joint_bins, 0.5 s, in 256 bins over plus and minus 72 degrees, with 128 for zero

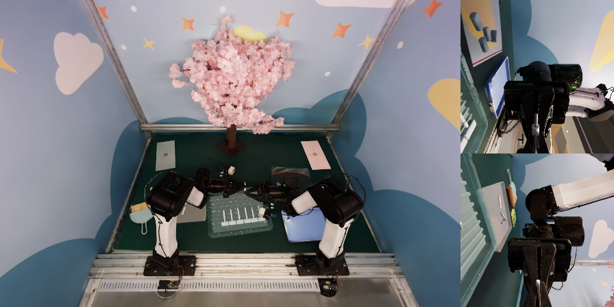R joints 26 108 31 77 -65 -89, 258 -11 136, -1 100 -1, 4 1 100, 4. L joints -24 114 39 75 68 -93, 288 7 135, -4 -100 0, 5 -1 100, 4. Camera -128 66 883, 63 0 -77, 0 -100 0

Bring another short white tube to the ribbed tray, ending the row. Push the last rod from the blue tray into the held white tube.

126 127 126 130 126 128 116 128 128 128 128 128 128 3
